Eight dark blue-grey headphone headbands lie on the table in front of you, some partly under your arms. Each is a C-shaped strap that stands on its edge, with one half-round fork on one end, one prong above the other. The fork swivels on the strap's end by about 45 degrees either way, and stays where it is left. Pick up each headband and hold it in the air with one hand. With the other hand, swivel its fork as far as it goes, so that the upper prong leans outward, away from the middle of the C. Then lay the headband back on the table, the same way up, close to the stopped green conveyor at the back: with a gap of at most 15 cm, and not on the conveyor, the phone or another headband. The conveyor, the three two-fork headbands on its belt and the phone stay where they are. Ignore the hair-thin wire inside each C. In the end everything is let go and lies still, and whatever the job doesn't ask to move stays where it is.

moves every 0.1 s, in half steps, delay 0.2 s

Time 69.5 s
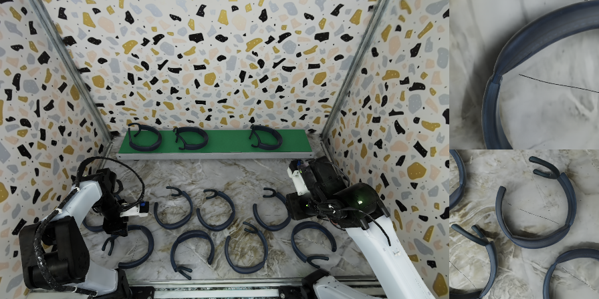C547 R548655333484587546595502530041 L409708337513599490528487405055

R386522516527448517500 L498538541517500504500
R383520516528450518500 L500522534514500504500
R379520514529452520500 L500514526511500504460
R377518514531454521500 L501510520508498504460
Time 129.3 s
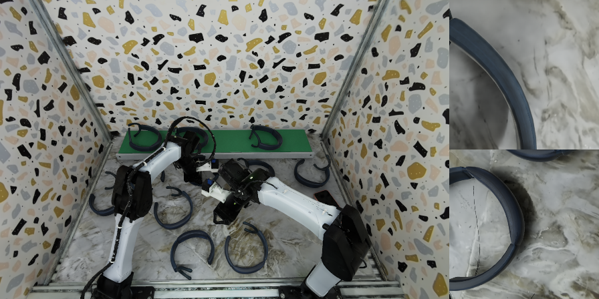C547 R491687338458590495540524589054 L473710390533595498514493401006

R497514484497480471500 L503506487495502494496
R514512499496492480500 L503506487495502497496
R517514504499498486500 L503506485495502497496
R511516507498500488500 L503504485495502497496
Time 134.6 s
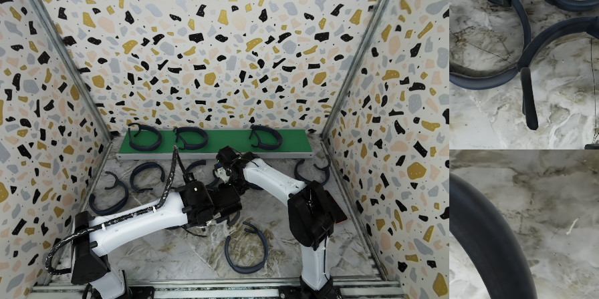C547 R503700365482598507582511556019 L476673338479584551592499539040

R499462506508504506490 L487482516516490507500
R499464506508504506490 L487484516513492510500
R498466504508504506490 L487484516512494508500
R498468504508502506490 L489486515510496510500
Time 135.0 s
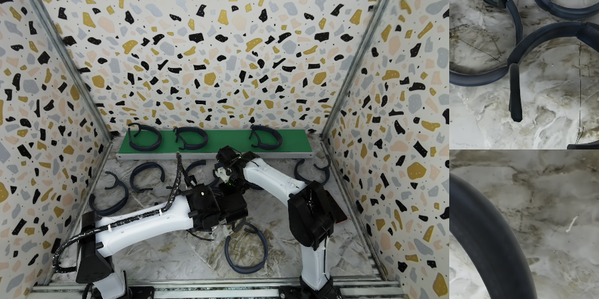C547 R503699365482598507582511556019 L478672338479582554590494544040

R498472504507502505490 L489490512510496510500
R498484504 L492494509506498508500
R500496503 L495496507504500505500
R501504502 L497498503
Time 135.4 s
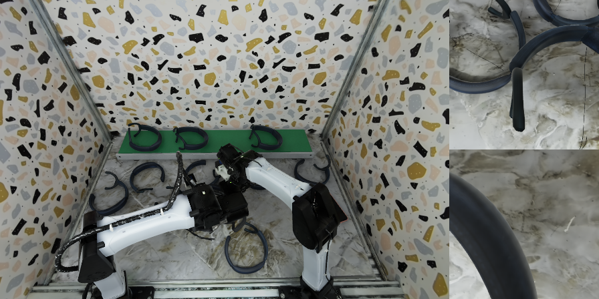C547 R503695365480597510583511555019 L477671339476579556589495545040

R503504500
R500504500
R500504500
R500504500
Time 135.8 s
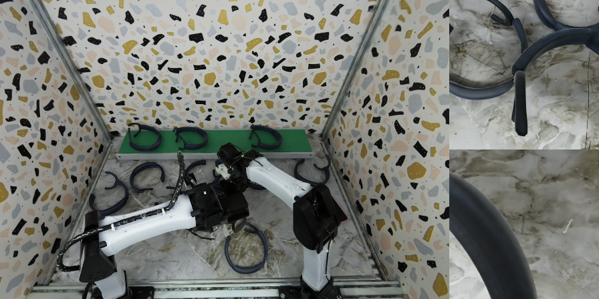C547 R503695365479597511583511555018 L477671340474578558589496545040

R499504498
R500504500
R500504500
R499504498
R500504500
R500504500
R500504500
R500504500
hold
R500504500
hold
L495514509499502498500
L488530520497504497500
L480554535495506497500
L479568546494508492500
L490566545495504491500
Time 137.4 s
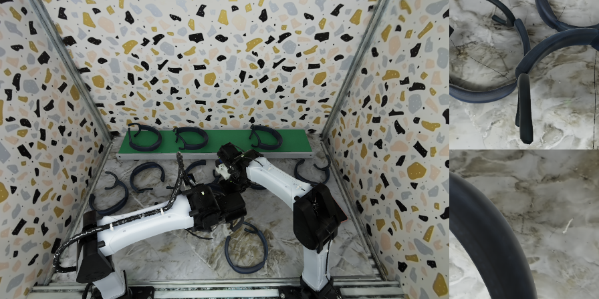C547 R503695365479597511583511555018 L474673341474578557589497545040

L503556541498500491500
L517534530501500492500
L515524519502500493500
L512518511499500496460
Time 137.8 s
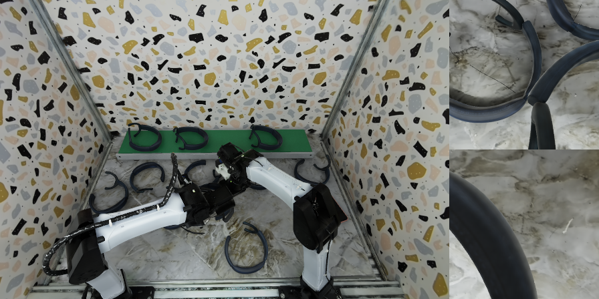C547 R503695365479597511583511555018 L469682347474579555589498545040

L508516506497498497460
L507512505498498494482
L503510500496500495492
L504510499494498484492
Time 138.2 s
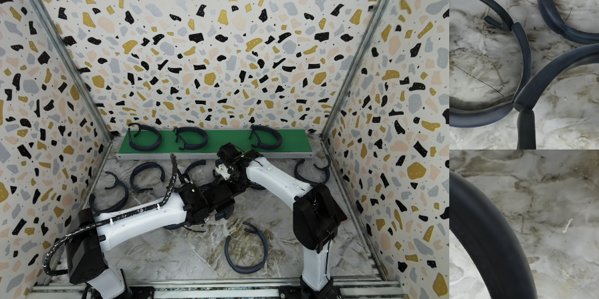C547 R503695365480597511583511555019 L471684349477579556589494545009

L505508496493498472492
L503502495491494442492
R499496498 L502498493489492421492
R499496498 L501498492489490405492
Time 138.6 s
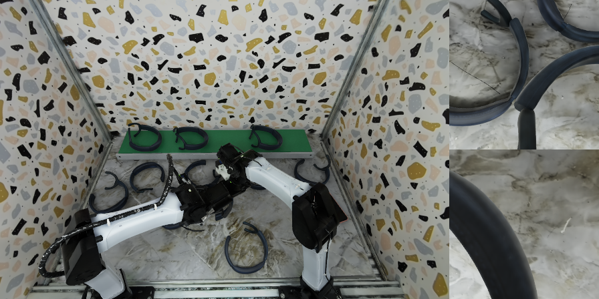C547 R503696366481598511583510555018 L470685350482582555587487547009

R500496497 L504498492488490401492
R503496497 L504502492489492402493
R506498498 L502504493491492404493
R507498499 L503504495493496425492
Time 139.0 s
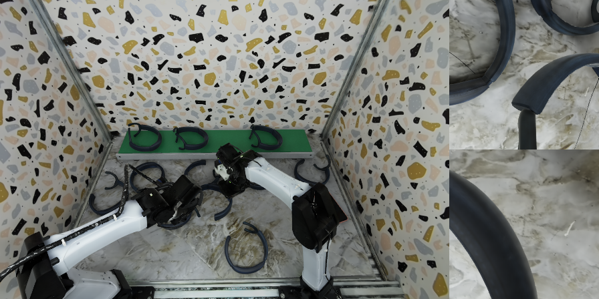C547 R502696365480597511582511555018 L466684349516583553568452555009

R507498499 L503504495494498445493
R511498504 L510494500495498460492
R511496507 L510486502498496466492
R512496508 L510480502500496474540
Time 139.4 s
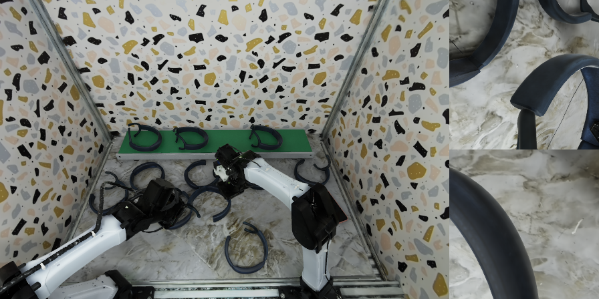C547 R501696364479597510582512555019 L463688348539576551549435559009

R512496508 L507478502501496479540
R511496507 L504476502500496484529
L504482499498498488500
R494496492 L497482497498496491493
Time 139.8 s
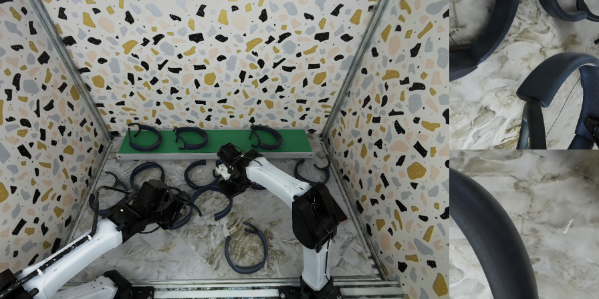C547 R504696366480597510584512554019 L462687348544573552542432560047

R494498492 L493474495499496493492
R495496494 L488448482503496503495
R496498495 L484428472504496515500
R496496495 L497418474506500516500
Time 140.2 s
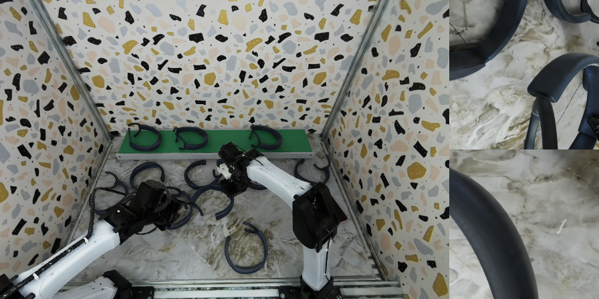C547 R504696366480597511584511554019 L460687346543575551542434562041

R497496497 L508426478504504517500
R499498498 L504462489500502513500
L502484496498498507500
L500494503
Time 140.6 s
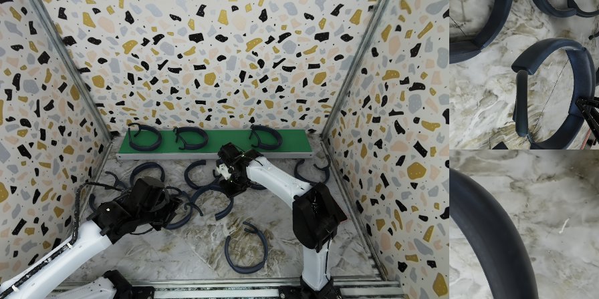C547 R504695366480597511583511554019 L460675342539576552548436559041

L505490506
L508486509
L510484510
L510484510503498495500
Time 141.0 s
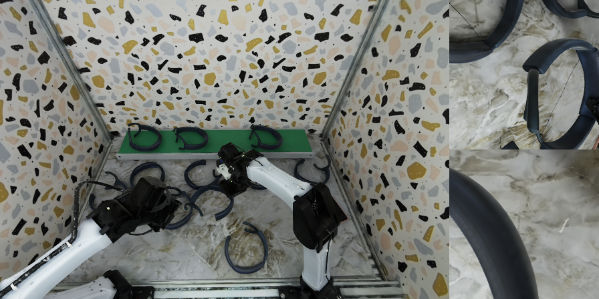C547 R504695366480597511583511554019 L459676341535579550551439561041

L509484508503500495500
L508490506
L505494506
L504496505
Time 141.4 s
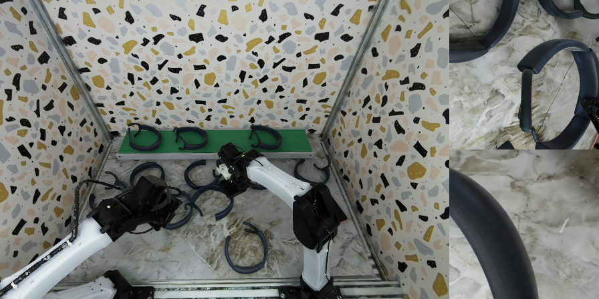C547 R504695366480597511583511554019 L459675342535579551550438561041

L504496502
L503498500
hold
hold
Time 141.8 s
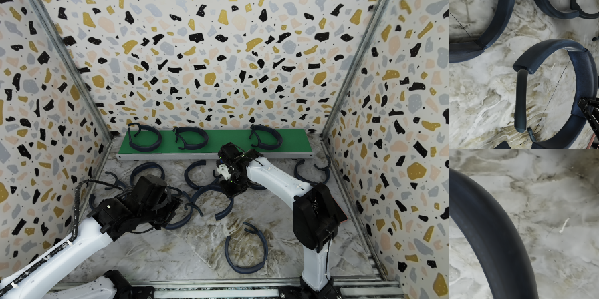C547 R504695366480597511583511554019 L460674342536578551549437560041

hold
hold
hold
hold
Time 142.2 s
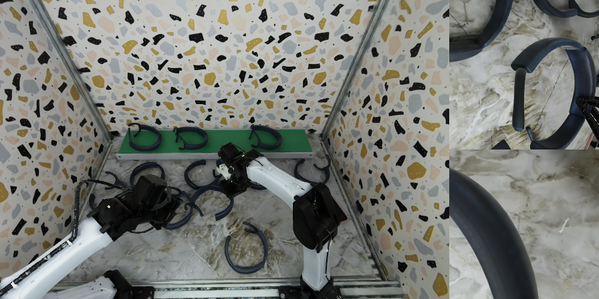C547 R504695366480597511583511554019 L460674342537578551549437560041

R517508514501510502490 L495506497506514511500
R534516529504518502490 L489514496511528522500
R571532558514540504490 L479524494517556540500
R604540585524560507490 L468536493523576553500
R601548588526560507490 L463546489527594564500
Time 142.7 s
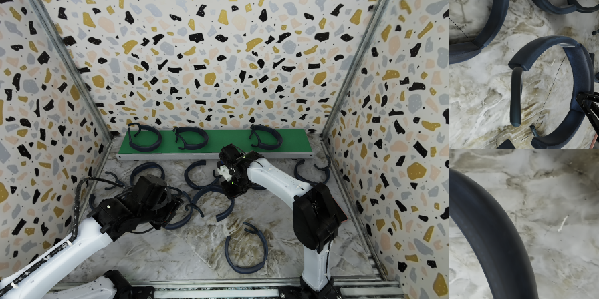C547 R506698366481597511585511552019 L460674342537578551556438555041

R577550584528552508490 L463552484526604569500
R532548561522530508490 L468550483527612571514
R509546542516516507490 L469550481525614571514
R497528534512508505490 L469550481526616569508
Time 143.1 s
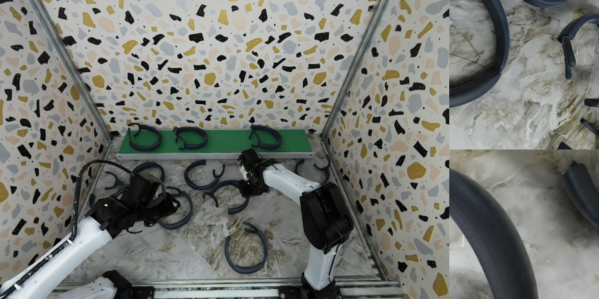C547 R522708374485596522596508528019 L455677343536580548585451518043

R496520527508506504490 L466552481525618568500
R498514523504506502490 L463550481524618563500
R503514516 L465550482524620561500
R505516512 L463552481522616555500
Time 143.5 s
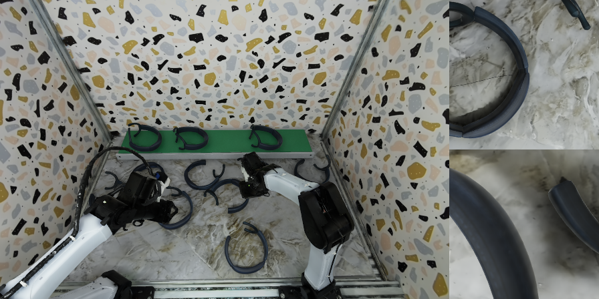C547 R522711377483594528596509526019 L451681344534584543592481466054

R503514510 L462552479521610550500
R503514510 L467548478513584538500
R502510509 L473542480507560528500
R502510509 L486532480500538516500
